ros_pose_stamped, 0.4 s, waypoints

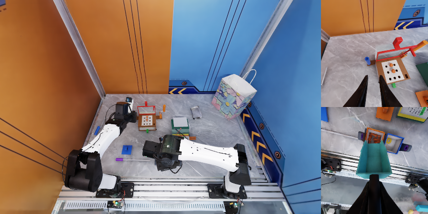R 83 27 186, 5 0 -100, 22 -97 1, 17. L 408 243 183, 77 -12 -62, -15 -99 0, 24. Camera -124 54 879, 64 1 -76, 1 -100 0
right_pose: {position: {x: 0.0830, y: 0.0269, z: 0.1855}, orientation: {x: 0.993, y: 0.112, z: 0.025, w: 0.003}}
right_gripper: {position: 0.0173}
left_pose: {position: {x: 0.4082, y: 0.2429, z: 0.1832}, orientation: {x: 0.898, y: -0.068, z: 0.434, w: 0.034}}
left_gripper: {position: 0.0242}

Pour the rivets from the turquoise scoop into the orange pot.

right_pose: {position: {x: 0.0834, y: 0.0253, z: 0.1877}, orientation: {x: 0.993, y: 0.113, z: 0.027, w: 0.002}}
right_gripper: {position: 0.0000}
left_pose: {position: {x: 0.4084, y: 0.2427, z: 0.1831}, orientation: {x: 0.898, y: -0.068, z: 0.434, w: 0.034}}
left_gripper: {position: 0.0244}
